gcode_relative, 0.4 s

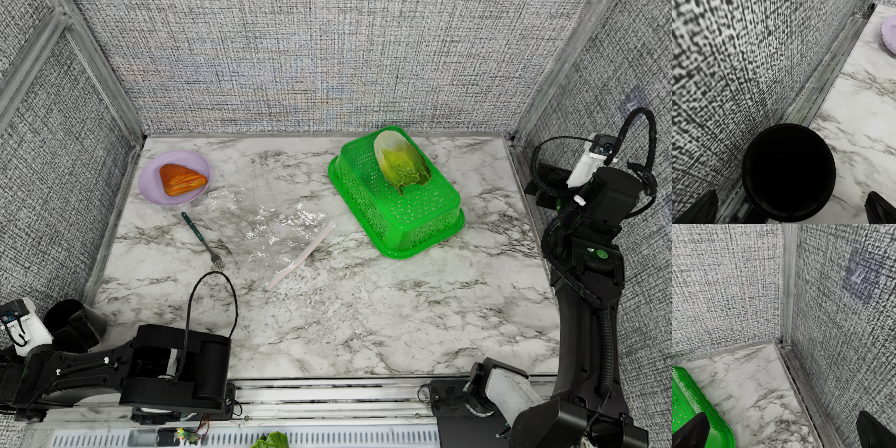R 348 -438 336, 90 -33 -27, -34 -94 1, 91. L 121 539 132, 72 41 -55, 50 -87 1, 91. Camera -106 13 894, 52 -2 -85, -2 -100 2

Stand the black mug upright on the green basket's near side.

T1 G91 G1 X0.0 Y-0.1 Z0.0 A-0.2 B-0.4 C0.1 S91.4
T2 G91 G1 X-0.2 Y0.0 Z0.2 A0.0 B0.0 C0.0 S91.4
